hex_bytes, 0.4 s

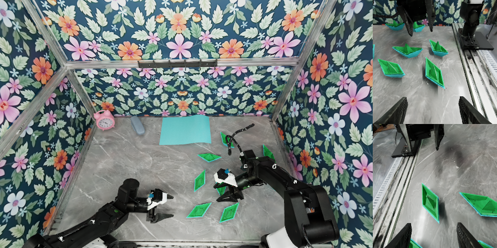R 107 779 285, -83 52 -19, -9 22 97, 56. L -89 789 236, 94 34 4, 5 0 -100, 68. Camera 910, -2 76 65, 100 3 0

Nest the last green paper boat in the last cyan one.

8008008008008008006288057F77FE80580D812433
